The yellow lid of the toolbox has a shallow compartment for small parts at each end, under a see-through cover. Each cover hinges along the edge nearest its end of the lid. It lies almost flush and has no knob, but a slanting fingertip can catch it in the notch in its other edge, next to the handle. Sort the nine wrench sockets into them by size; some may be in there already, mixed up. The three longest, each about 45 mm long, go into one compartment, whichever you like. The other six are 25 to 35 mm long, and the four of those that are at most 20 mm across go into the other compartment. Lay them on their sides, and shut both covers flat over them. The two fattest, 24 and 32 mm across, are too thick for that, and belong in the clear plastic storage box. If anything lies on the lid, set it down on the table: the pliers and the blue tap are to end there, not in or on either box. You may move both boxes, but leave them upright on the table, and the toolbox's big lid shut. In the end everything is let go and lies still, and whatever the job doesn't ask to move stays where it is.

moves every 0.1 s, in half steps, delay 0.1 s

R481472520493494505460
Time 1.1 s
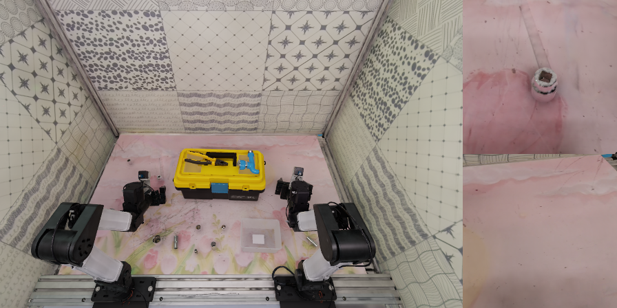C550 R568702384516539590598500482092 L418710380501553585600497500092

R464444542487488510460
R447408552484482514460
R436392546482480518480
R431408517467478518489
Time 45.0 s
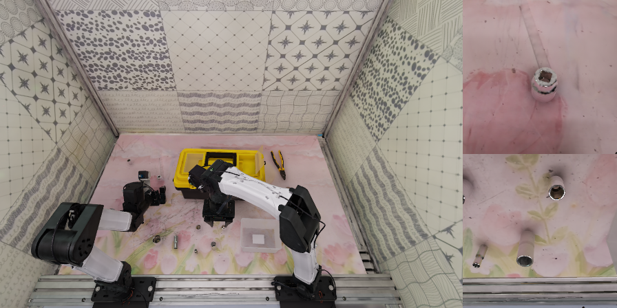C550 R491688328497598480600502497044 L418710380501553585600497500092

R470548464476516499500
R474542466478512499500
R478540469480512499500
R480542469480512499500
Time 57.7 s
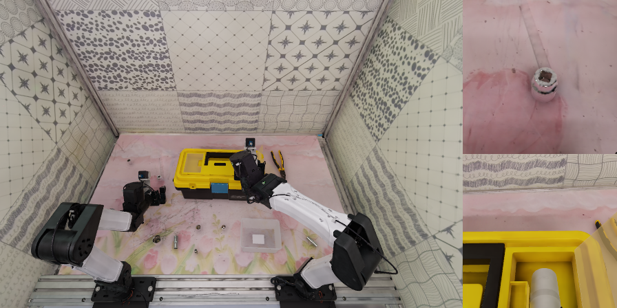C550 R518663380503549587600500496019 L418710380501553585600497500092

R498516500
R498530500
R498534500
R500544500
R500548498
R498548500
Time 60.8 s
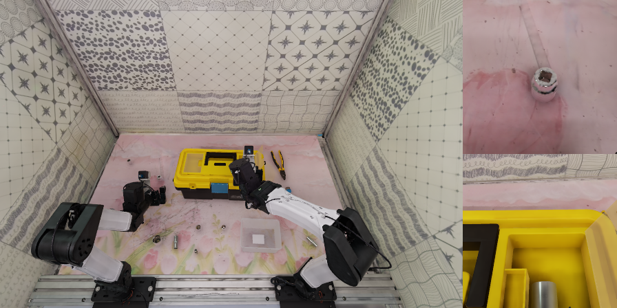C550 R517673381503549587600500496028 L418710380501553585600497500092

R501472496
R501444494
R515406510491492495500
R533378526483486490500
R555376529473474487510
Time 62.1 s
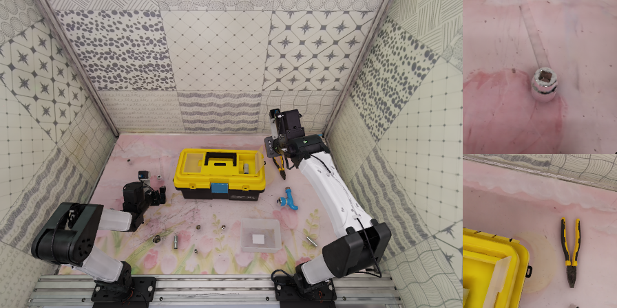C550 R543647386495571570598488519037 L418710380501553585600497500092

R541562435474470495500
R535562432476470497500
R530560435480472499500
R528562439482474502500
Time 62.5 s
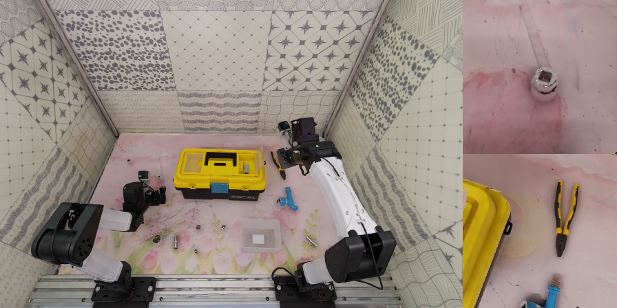C550 R553658379493580560595487529037 L418710380501553585600497500092

R524566439481476504500
R508542455489480505500
R508540453491480505500
R509544449491480505500
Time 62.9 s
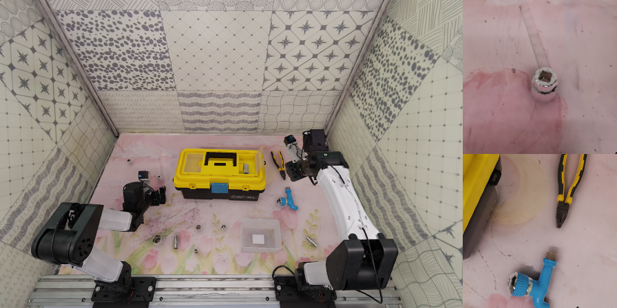C550 R559668372491585552593489535037 L418710380501553585600497500092

R522554440490482503500
R510536457492484503500
R507534459494482503500
R510538453492482503500
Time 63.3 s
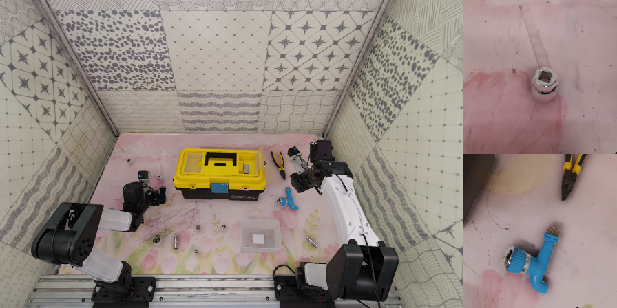C550 R564676365490588546591490540037 L418710380501553585600497500092

R520556436488484502500
R510538451492484503500
R507536448492482503500
R509538445490482503500
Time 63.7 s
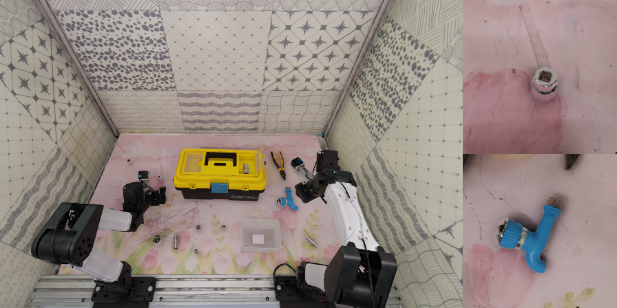C550 R569683358490591541589490544037 L418710380501553585600497500092

R515550429486482502500
R505536446490484503500
R502536440488482502500
R504538434486482502500
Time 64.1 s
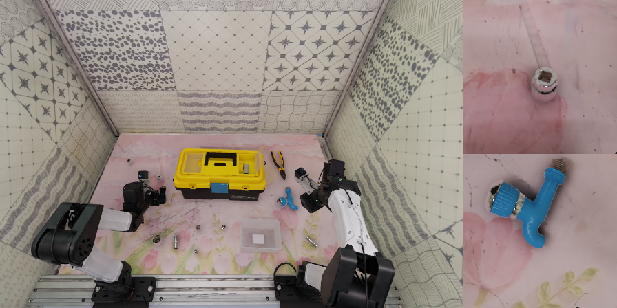C550 R574690351492593536587490548037 L418710380501553585600497500092

R512548419482482502500
R502536436485484504500
R499534431483482504500
R501532428482480502500
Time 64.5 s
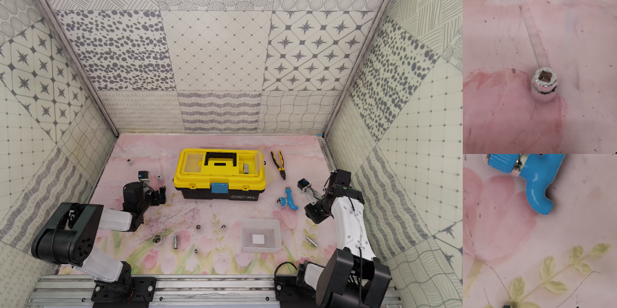C550 R578696343493595529585490552037 L418710380501553585600497500092

R502538418478480501500
R497532427480482501500
R494526435481482504500
R491520440483484504500
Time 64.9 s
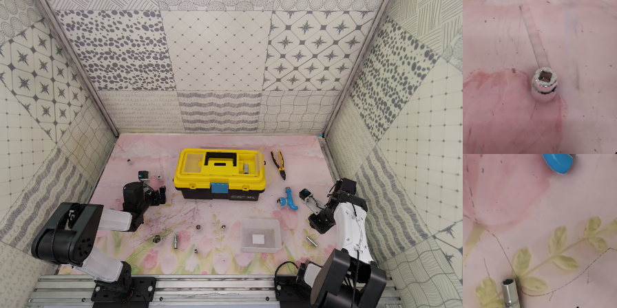C550 R581700335494597522581492558037 L418710380501553585600497500092

R491518444483486504500
R486516448485488506500
R484514454487490508500
R483510462489492509500
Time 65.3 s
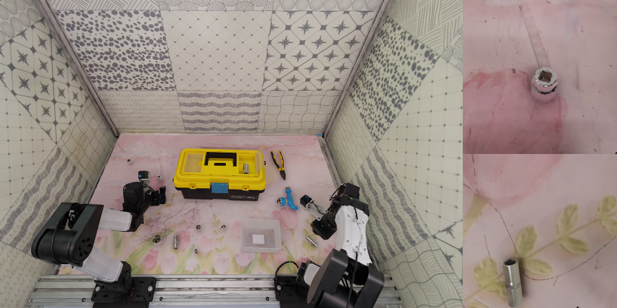C550 R583702330496598518579492561037 L418710380501553585600497500092

R480510463489492509500
R481510461489492509500
R481512457487492508500
R481510459487494508500
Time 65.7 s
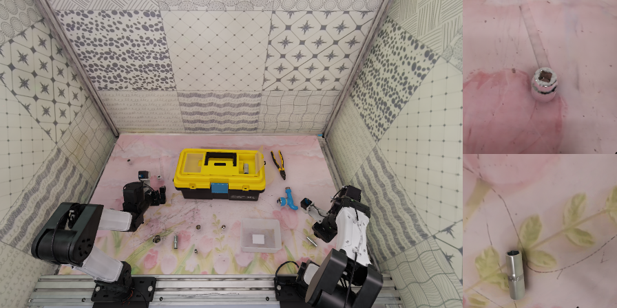C550 R584703328496599516577493563037 L418710380501553585600497500092

R478508465489494511500
R477506471491496511500
R477504473491496511500
R475504475493496511500
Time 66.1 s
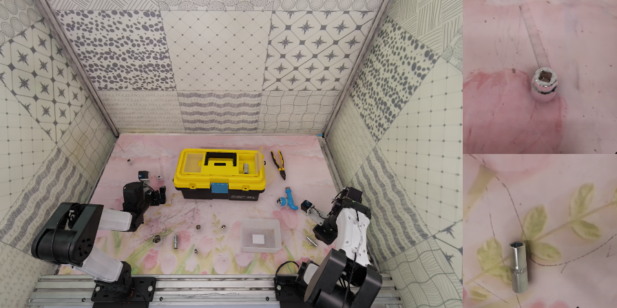C550 R585704326497599514576493565037 L418710380501553585600497500092

R475504475493498511500
R478504479493498509500
R484502486495498509500
R489502495499500506500
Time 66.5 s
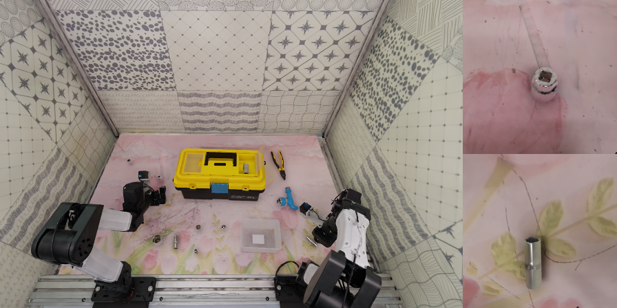C550 R583704324494599510575497566037 L418710380501553585600497500092

R492500499
R496500501
hold
hold
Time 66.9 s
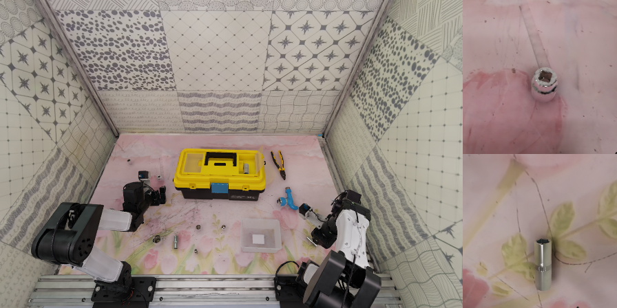C550 R582705323492599510575500566037 L418710380501553585600497500092

hold
hold
R502516502
R501530504
R501544504
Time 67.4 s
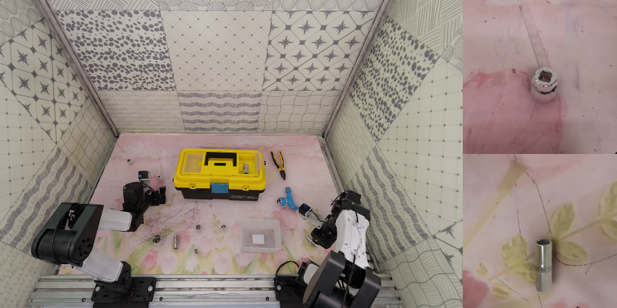C550 R581706322492599510575500566037 L418710380501553585600497500092

R503544510
R506532513502500498500
R508526517
R506524517
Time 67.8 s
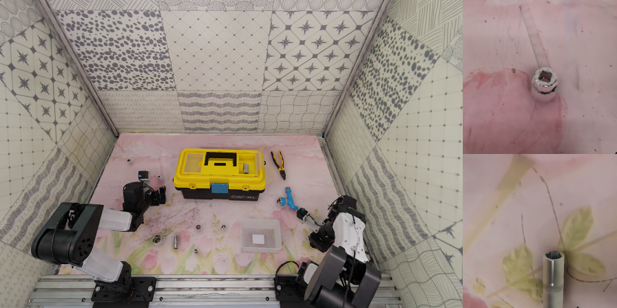C550 R581712322491599509575501566037 L418710380501553585600497500092

R504526513
R503524510
R502520512
R502520512
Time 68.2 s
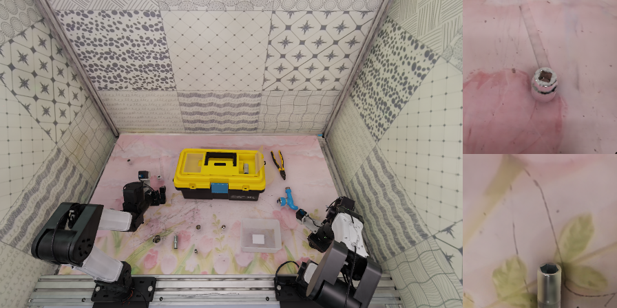C550 R581715323491599509575501566037 L418710380501553585600497500092

R501518510
R501516508
R501514508
R503510508
